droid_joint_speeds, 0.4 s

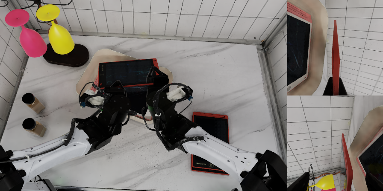R joints 47 95 56 18 35 103, 392 -26 211, 94 18 -29, -29 -3 -96, 88. L joints -45 88 48 14 -44 -110, 375 96 196, 95 2 -32, 32 4 95, 5. Camera 14 -3 877, 43 1 -90, 5 -100 1

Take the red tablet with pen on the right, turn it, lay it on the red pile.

[0.00, 0.02, 0.01, 0.01, 0.00, 0.00, 0.05, 0.00, 0.00, 0.00, 0.00, 0.00, 0.00, 1.00]
